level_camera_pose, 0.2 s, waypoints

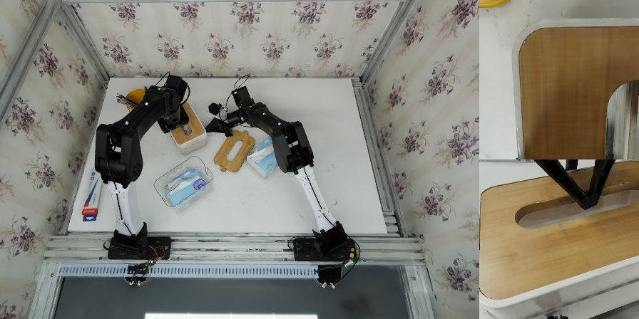R -129 915 606, -92 36 -18, -18 2 98, 0. L -253 883 599, -15 96 24, 87 1 50, 44. Camera 965, 0 89 46, 100 1 0
R468729402408536482482502598000 L437721400485596524587501550044

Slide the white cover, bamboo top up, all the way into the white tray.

R467730400409536480480504598000 L437723398485596522588503547000
